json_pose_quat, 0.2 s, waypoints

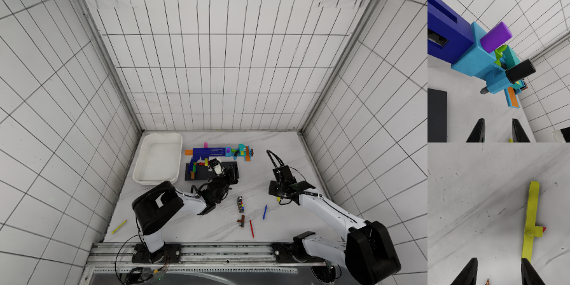R 263 -250 83, 46 -5 -89, -23 -97 -7, 41. L 333 -36 179, 87 -48 -10, -25 -61 75, 22. Camera -120 61 893, 65 0 -76, 0 -100 0
{"right": {"position": [0.263, -0.250, 0.083], "rotation": [0.005, -0.964, 0.118, -0.237], "gripper": 0.041}, "left": {"position": [0.333, -0.036, 0.179], "rotation": [0.424, 0.729, 0.129, 0.522], "gripper": 0.022}}

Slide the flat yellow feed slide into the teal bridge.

{"right": {"position": [0.255, -0.277, 0.069], "rotation": [-0.034, -0.953, 0.158, -0.258]}, "left": {"gripper": 0.021}}
